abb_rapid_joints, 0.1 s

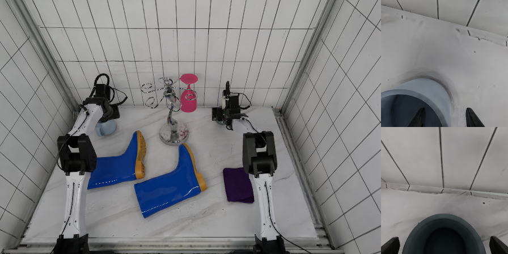R joints 6 146 116 -6 0 0, 673 -229 70, 80 9 -59, 11 -99 0, 93. L joints 1 153 145 -49 -8 -14, 636 345 73, 53 15 -83, 30 -95 2, 42. Camera -136 -57 886, 65 0 -76, 0 -100 0
T_ROB_R: MoveAbsJ [6.4,145.6,116.3,-6.2,-0.2,0.0], vmax, fine, tool0;
T_ROB_R: g_MoveTo 92.8;
T_ROB_L: MoveAbsJ [1.3,153.1,144.9,-48.8,-7.6,-13.8], vmax, fine, tool0;
T_ROB_L: g_MoveTo 41.8;

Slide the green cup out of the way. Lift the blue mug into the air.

T_ROB_R: MoveAbsJ [6.5,145.2,115.9,-5.7,0.5,0.4], vmax, fine, tool0;
T_ROB_L: MoveAbsJ [1.3,152.4,143.5,-47.8,-7.6,-13.1], vmax, fine, tool0;
T_ROB_L: g_MoveTo 41.9;
